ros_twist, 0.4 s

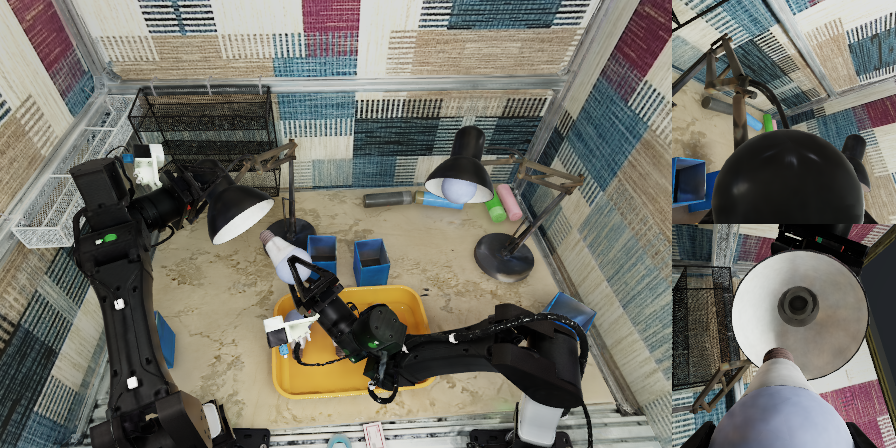R 222 149 316, 64 67 38, -32 -22 92, 64. L 338 292 415, 76 -62 -19, -15 -45 88, 58. Camera -163 71 886, 65 0 -76, 1 -100 0

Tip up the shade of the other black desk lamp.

right_twist: {linear: {x: -0.001, y: 0.001, z: 0.002}, angular: {x: 0.00, y: 0.01, z: 0.00}}
right_gripper: {position: 0.059}
left_twist: {linear: {x: 0.001, y: 0.001, z: 0.001}, angular: {x: 0.01, y: -0.01, z: 0.00}}
left_gripper: {position: 0.040}
